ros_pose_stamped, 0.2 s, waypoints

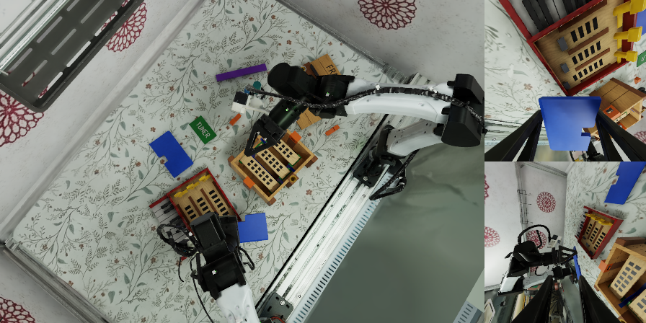R 304 -46 230, 15 92 -37, 5 -38 -92, 35. L 236 146 109, 15 -28 -95, 66 -69 30, 74. Camera 219 106 985, 11 -15 -98, -81 -59 0
right_pose: {position: {x: 0.3039, y: -0.0465, z: 0.2296}, orientation: {x: -0.827, y: 0.022, z: -0.079, w: 0.556}}
right_gripper: {position: 0.0353}
left_pose: {position: {x: 0.2356, y: 0.1461, z: 0.1091}, orientation: {x: 0.918, y: 0.362, z: 0.020, w: 0.158}}
left_gripper: {position: 0.0741}

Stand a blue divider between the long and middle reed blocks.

right_pose: {position: {x: 0.2998, y: -0.0524, z: 0.2353}, orientation: {x: -0.858, y: -0.012, z: -0.082, w: 0.506}}
right_gripper: {position: 0.0306}
left_pose: {position: {x: 0.2720, y: 0.1029, z: 0.1395}, orientation: {x: 0.927, y: 0.285, z: 0.034, w: 0.241}}
left_gripper: {position: 0.0637}
